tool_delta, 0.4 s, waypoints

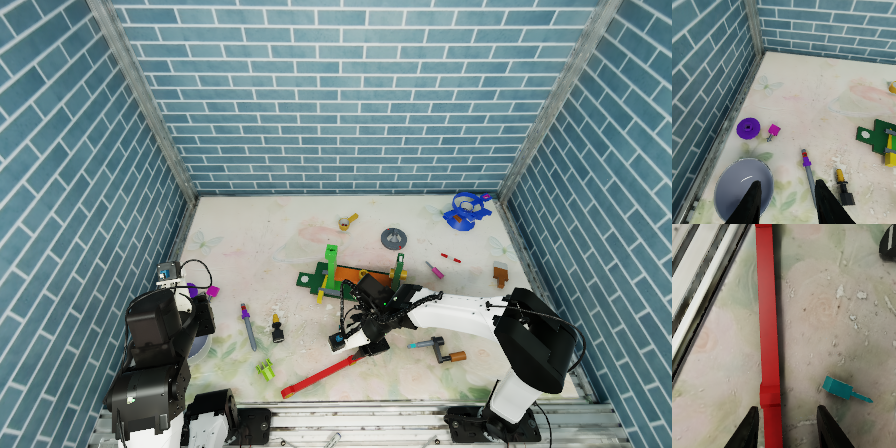R 46 844 290, -48 86 -17, -42 -5 91, 40. L -284 612 309, -18 54 82, 98 0 22, 39. Camera 903, 1 77 64, 100 -1 0

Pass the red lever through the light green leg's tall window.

R503487502507502500499 L503500500500502500501
